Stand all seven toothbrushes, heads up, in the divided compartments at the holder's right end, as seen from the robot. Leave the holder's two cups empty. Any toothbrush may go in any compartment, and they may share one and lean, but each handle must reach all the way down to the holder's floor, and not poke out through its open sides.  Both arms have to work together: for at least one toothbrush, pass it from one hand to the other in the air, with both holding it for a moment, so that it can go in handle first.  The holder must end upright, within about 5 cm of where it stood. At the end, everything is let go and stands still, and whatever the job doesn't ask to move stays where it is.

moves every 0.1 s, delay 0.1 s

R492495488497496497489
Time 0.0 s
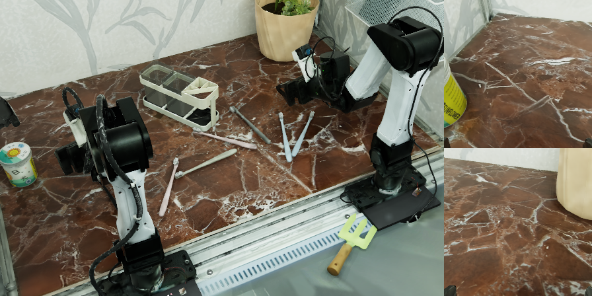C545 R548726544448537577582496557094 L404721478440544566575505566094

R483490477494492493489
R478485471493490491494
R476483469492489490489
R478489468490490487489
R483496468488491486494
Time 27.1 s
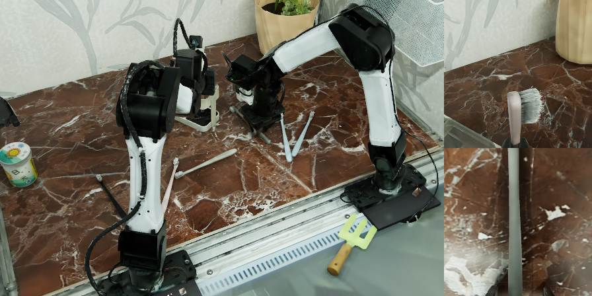C545 R525744509493598517586497551032 L483707535518535592598498482005

R503506493497499500500 L496506501
R503505493 L497506500
R503505494 L498506499497499501496
R503506494 L499506499497499501496
R503505494 L499506499497499501496
R503506494 L499506499497500501496
R503505494 L500506499497500501496
R503505494 L500506499497500501496
R503505494 L499506499
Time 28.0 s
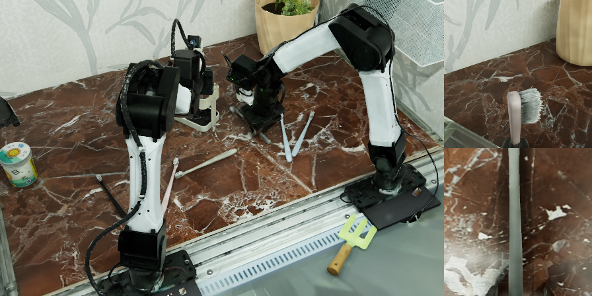C545 R525744509493598517586497551032 L482707536518534592598498481005

R503505494 L500506499
R503505494 L500506498
R503505494 L500505498
R503505494498499499468 L500505498498500500516
R503505494498499499468 L500505498498500500516
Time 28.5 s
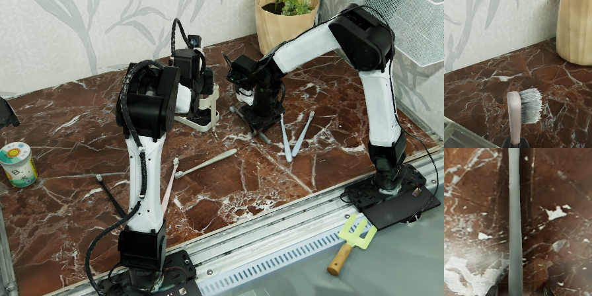C545 R525744509492598517586498551022 L482707536518535592598498481006

R506505496498500498488 L500504498499500500513
R506505495498500497493 L500489502504500499500
R506505495498499497493 L500484503506500499500
R506505496498500497493 L500484503506500499500
R506500496 L500477498506500499500
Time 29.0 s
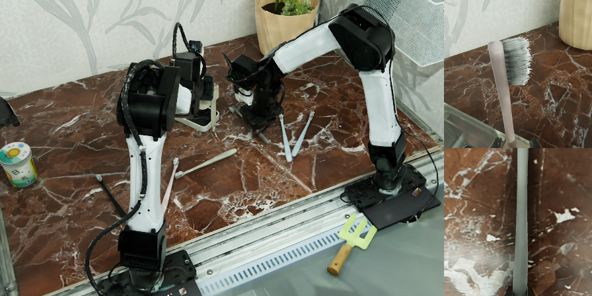C545 R524744509491598516586500551008 L482712535518541589598498481020

R506494496 L499470493506500499500
R508482490502499500493 L497466480505500498500
R510469485506499503493 L496462469505500498500
R512457483510500505493 L495461462506500498500
R502456491511500507493 L497466472506500498500
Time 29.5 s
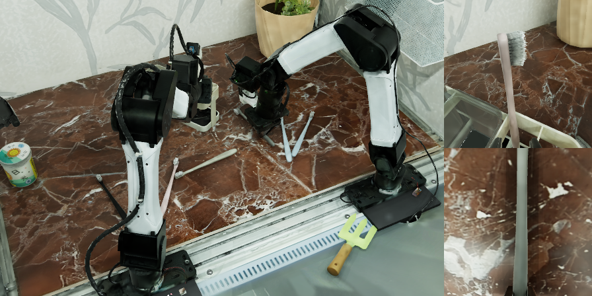C545 R528743505493599516585498552008 L481709527518541589598498481020

R492445491515500513493 L498462466504504495505
R490439486517500515493 L498457457502507492505
R486432475517498517493 L498449445500512488508
R479427472517497520493 L501440442500515485506
R477439480514497519493 L506449448498516485509
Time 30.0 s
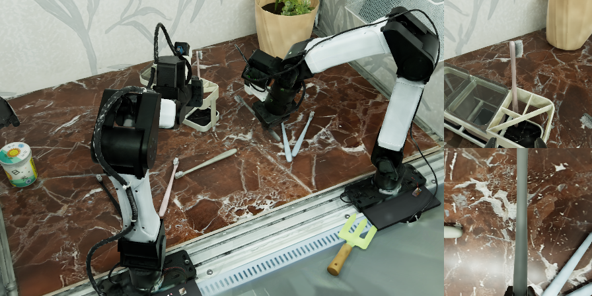C545 R527725495479594528582501557008 L476695510524538589597494477028

R479452487512498517493 L510466452495516486506
R479459493511499517493 L511479456492516487500
R481464498510500515493 L511489466492513490500
R479465501510499518493 L510484466494513490507
R478467504510498519493 L510477464495513489507
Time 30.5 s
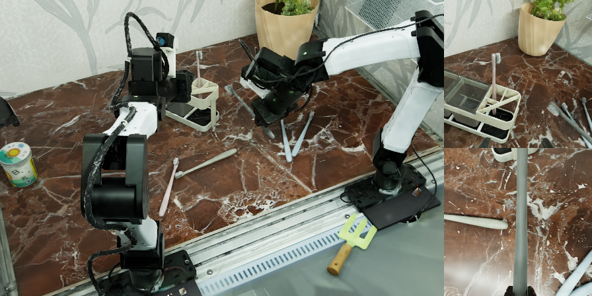C545 R521715487465587535577505563008 L476681494541536584591481464037

R475467503511496521493 L507468460497513488500
R476466503510496519493 L508468467499512490500
R471465505512494523493 L510473479500510493500
R467464507514493526493 L511480489501507495500
R464465507516491529493 L509485494501505496500
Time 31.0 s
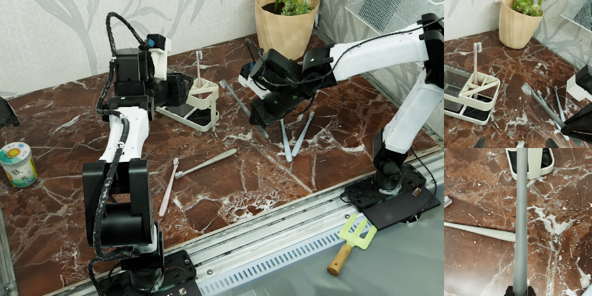C545 R518714487455581538574510567008 L476677484551536578586471457042

R460460508517489532493 L507484497503503497500
R457455508517488534493 L506482498503503498500
R455451508517488536493 L505482498504503498500
R454447506517487537493 L505483498504502498500
R456447507517487537493 L503488499503502499500
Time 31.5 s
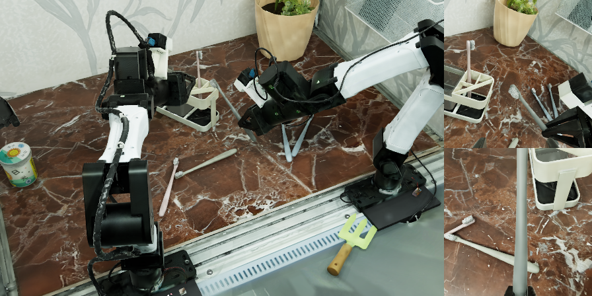C545 R509715488432562540560515579008 L477675483554536576584469455042

R458449507516488535493 L502492499
R462450505515489533493 L501494500
R466448504514490531493
R474449503511492526493
R478450503510494524493
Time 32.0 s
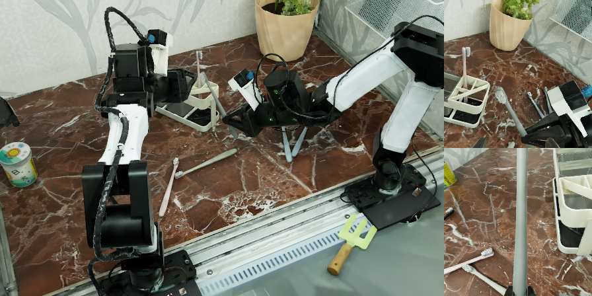C545 R498714490416539537546518587008 L478673483556534576583469454042

R480454503510494522493
R481460502509494521493
R482463503509494520493
R482461502509494521493
R485460502508496519493
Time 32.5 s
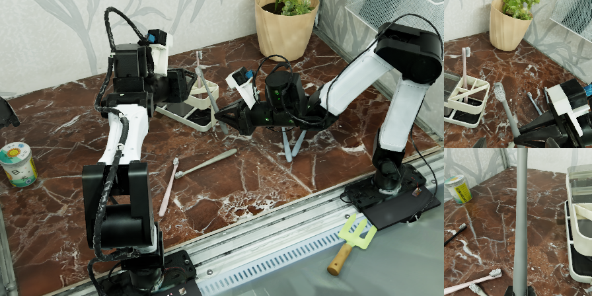C545 R494711491410528533539519590008 L478673482556534576583469453042

R489460501507497517493
R492461501506498514493
R493465502506499513493
R494468502505499511493
R494469502505499511493
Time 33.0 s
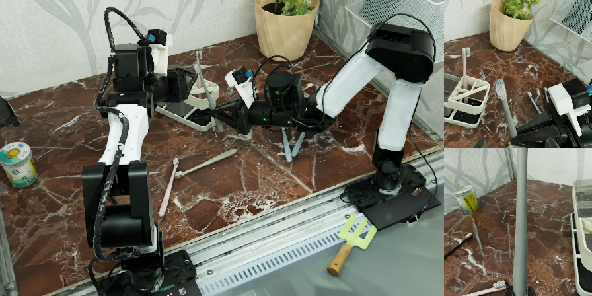C545 R491708491407520531535518592008 L478673482556534576583469453042

R495472502504499509493
R496476502503500508493
R496481501502500506493
R497484501502500505493
R498489501501500503493
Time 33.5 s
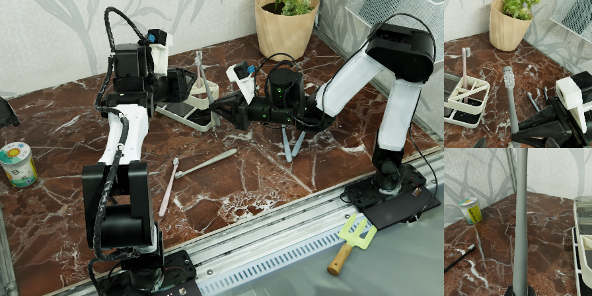C545 R490703492406512531533518593008 L478673482556534576583469453042

R500494500
R500498500
hold
R500502500
R500503500
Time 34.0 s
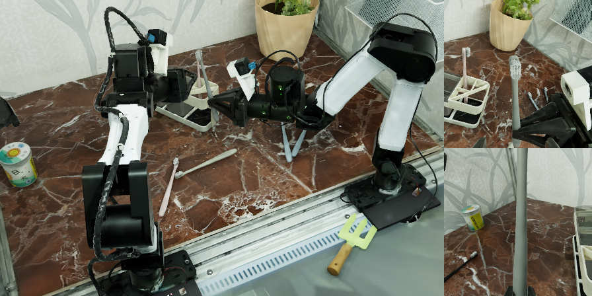C545 R489700492405509531532518593008 L478673482556534576583469453042

R500503500
R500503500
R500503500
R500503500
R500502500
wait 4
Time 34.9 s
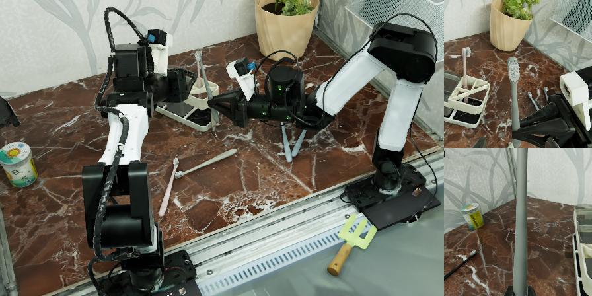C545 R489701492405510531532517593008 L478673482555534576583469454042

hold
L506506512500500498495
L511511520499500497495
L513514527499499496500
L509511521499499497500
L507506518
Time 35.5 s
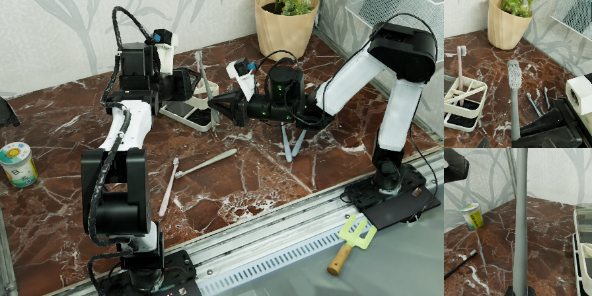C545 R489701492405510531532517593008 L481676487556535575582467454038

L506503516
L508504516
L507504516
L505501512
L504499511
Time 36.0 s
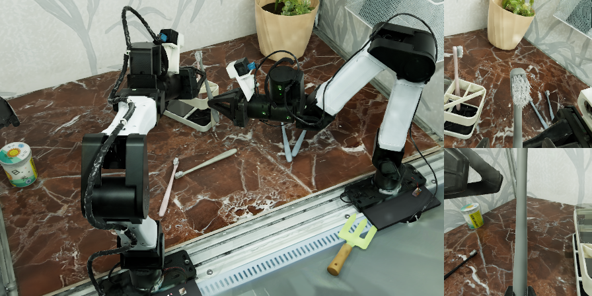C545 R489701492405510531532517593008 L483679492556535575582466454038

L504500510
L506502511
L506503512
L505503511
L503501509
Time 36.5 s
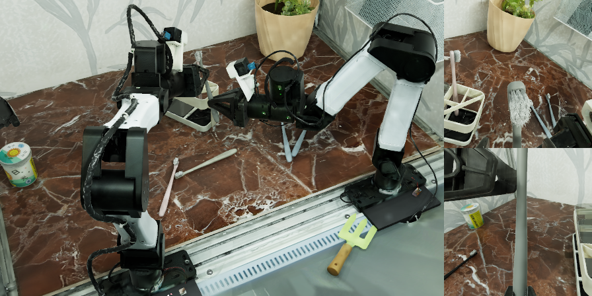C545 R489701492405510531532517593008 L485679494556535575582467454038

L502500506
L502500505
L502501504
L502501504
L502501503
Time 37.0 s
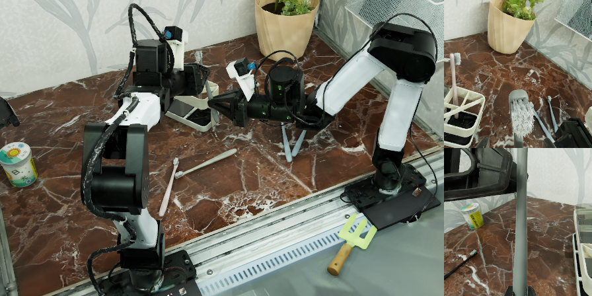C545 R489701492405510531532517593008 L485679496556534576582467454038

L501501502
hold
hold
hold
hold
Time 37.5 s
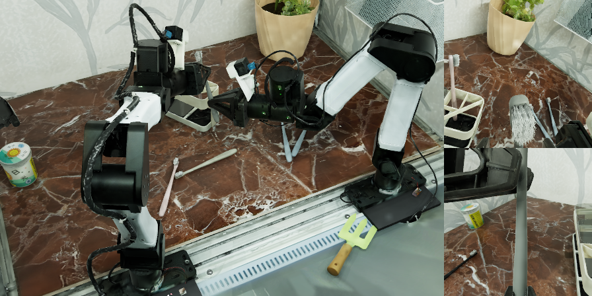C545 R489701492405510531532517593008 L486679496556533576582466454038

hold
L500501500499500500462
L500501500499500500462
L500501500499500500485
L499501500499499500494
L499501500499499500494
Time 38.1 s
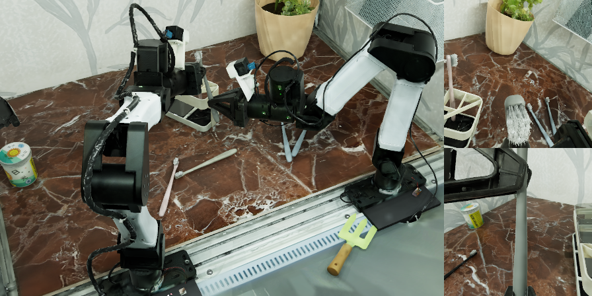C545 R489701492406510531532518593008 L486679496557533575582466454007

L499501500499499500494
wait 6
R500500500500500500530
R500500500500500500530
R500500500500500500521
L502499499
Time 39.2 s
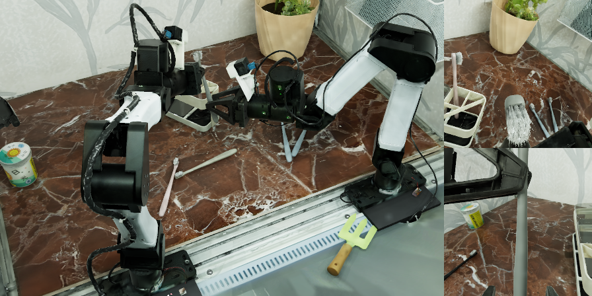C545 R489701492405510531532518593036 L485680497555534576583465456007

L502499499
L502499499
R515499496 L502499499
R529498492499501500500 L502499499
R542500489 L502499499
R535508491498502496500 L502499499
R534518497492506490500 L502499499
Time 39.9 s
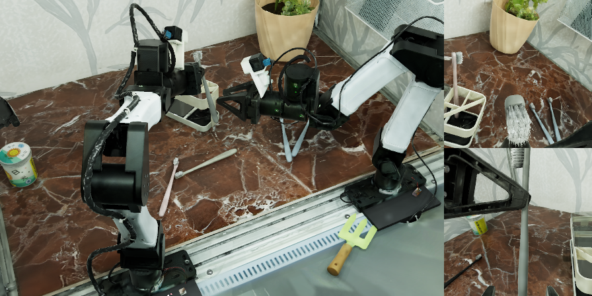C545 R497694489405504531531518593037 L485680497555535576583465456007

R535526503486511486500
R537532510481517482500 L498499503498498505494
R534537513479519480500 L494498506494495510494
R529544514477520477500 L490498509491492515494
R527540515476520478500 L486503510488490518494
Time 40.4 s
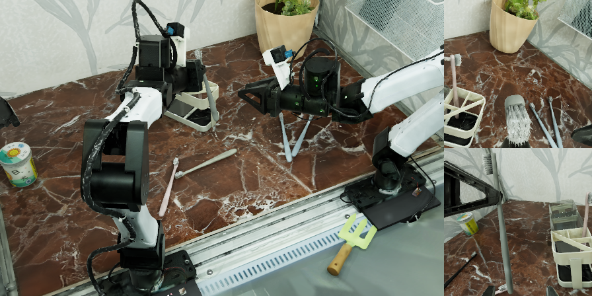C545 R510693491411514542545528585037 L486677498553537576584468457007

R527533514477521480500 L483512508485488520494
R529529513478521481500 L481517507483488521494
R530530513478522481500 L479518505482487521494
R531529512478522481500 L478517505482487521494
R532528512478522481500 L478516503483487522494
